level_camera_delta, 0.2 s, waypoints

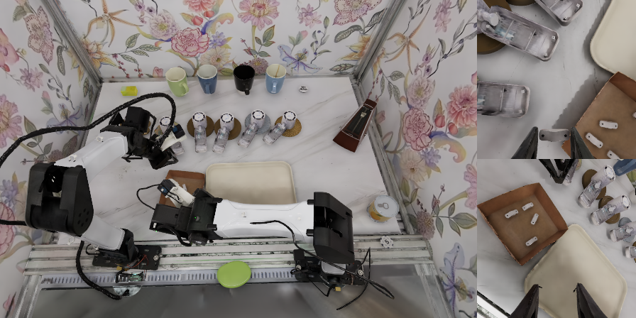R -111 723 287, -12 73 68, 64 -46 61, 37. L -221 798 468, 46 86 24, 51 -4 -86, 27. Camera 878, 0 87 50, 100 0 0

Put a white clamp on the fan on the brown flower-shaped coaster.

R477523501484488499499 L480485534505489498473
